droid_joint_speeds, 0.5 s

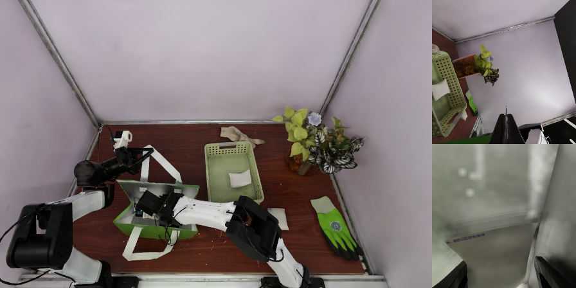R joints 68 122 93 -41 21 -26, 244 116 58, 45 14 -88, 89 -4 45, 68. L joints 3 90 38 79 67 -101, 348 164 288, 38 -91 18, -28 7 96, 3. Camera -107 -59 885, 63 1 -77, 1 -100 -1

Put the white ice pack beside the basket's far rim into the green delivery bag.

[0.01, -0.34, -0.05, -0.22, -0.15, 0.16, 0.37, 0.00, 0.00, 0.00, 0.00, 0.00, 0.00, 1.00]
